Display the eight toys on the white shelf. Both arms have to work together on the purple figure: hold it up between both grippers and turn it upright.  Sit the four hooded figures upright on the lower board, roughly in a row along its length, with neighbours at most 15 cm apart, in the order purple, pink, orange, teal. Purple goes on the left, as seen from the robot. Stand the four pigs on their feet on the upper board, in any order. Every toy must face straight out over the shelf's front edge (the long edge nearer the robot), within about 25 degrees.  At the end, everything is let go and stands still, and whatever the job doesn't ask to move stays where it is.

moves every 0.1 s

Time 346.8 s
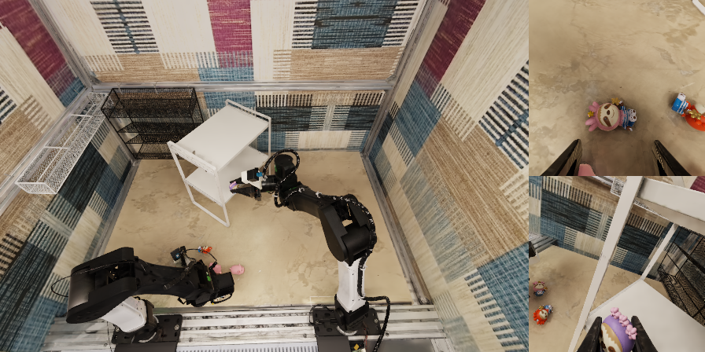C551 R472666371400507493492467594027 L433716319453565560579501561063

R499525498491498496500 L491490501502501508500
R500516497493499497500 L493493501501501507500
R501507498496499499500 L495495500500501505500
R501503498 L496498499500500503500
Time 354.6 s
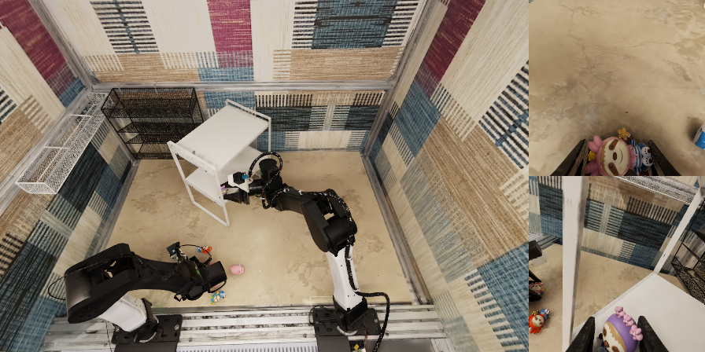C551 R461676373401509490488475596039 L426720325451563561579502561052

R500497500
R500497499
R501497500
R500498500
R500498500
R500498500
R500498500
R500498500
R500498500
R501498500
R507497501 L502489499500501501500
R512496501 L504479498500502501500
R517496500 L511474499500508503500
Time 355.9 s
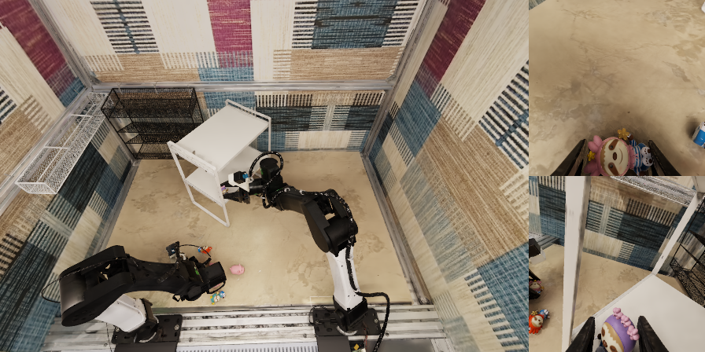C551 R462674374401509491489473596040 L427717324452563562580503559052

R521499499 L518474501500513505500
R524504498 L520480502500518509500
R525507497497499499500 L520484504500521512500
R532507496497498499500 L522486506501523513500
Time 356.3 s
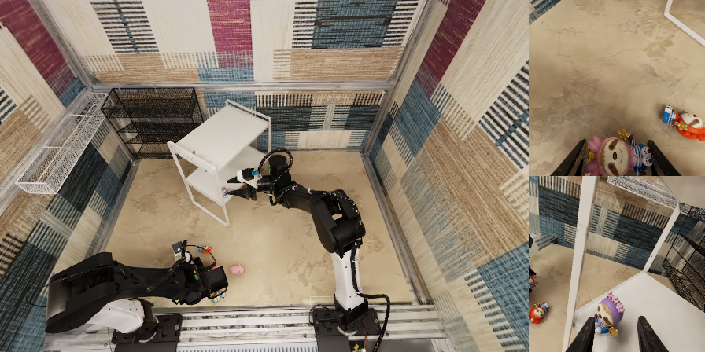C551 R469672375401508492490471595040 L432712324459560569589509545052

R538506496496498498500 L524486507502524512500
R529508485492497495500 L527486507502524512500
R515512473486496492500 L527485506503524512500
R498519459481494489500 L527484504503523512500
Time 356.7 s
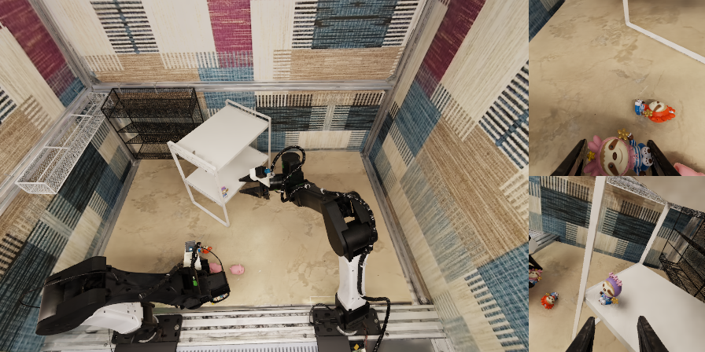C551 R478670374401510493491475596040 L439708324471556578596519522052

R486526450478493487500 L528482503504523511500
R486528457479495487500 L523485503503518508500
R489530459478496485500 L523484501504518508500
R493530460478498483500 L525483500504519509500
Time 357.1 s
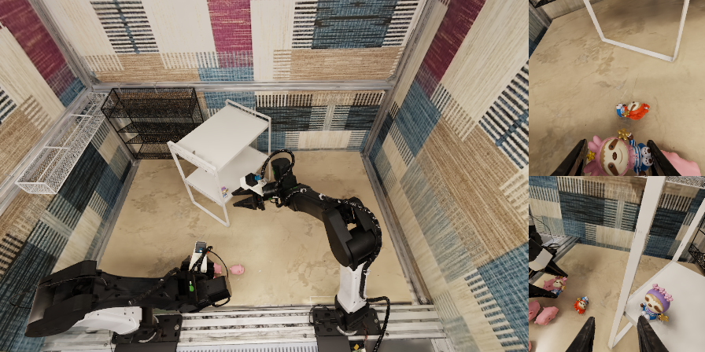C551 R473673362403518484482491598040 L445704324481552583596528503052

R497526467482499485500 L521486499503516507500
R497525461482498484500 L522485499504516507500
R498526457481497482500 L524485498504517508500
R499526462483498484500 L522487498504515507500
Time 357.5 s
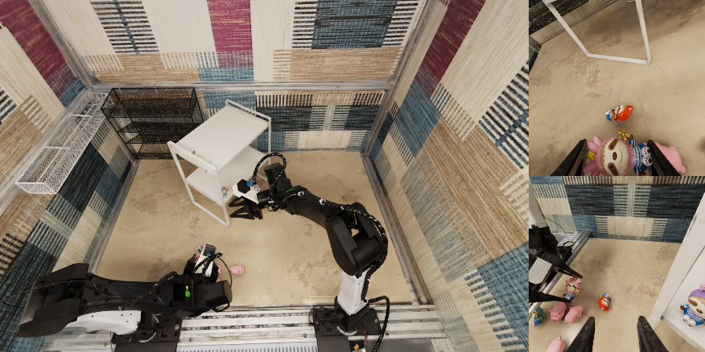C551 R471675352406528479480505598040 L450701323492550586592537487052

R501526457482497482500 L524485498504516507500
R504527455480497480500 L527484497505518508500
R507527450478496477500 L532481494505521509500
R509525448478495476500 L533480493506521509500
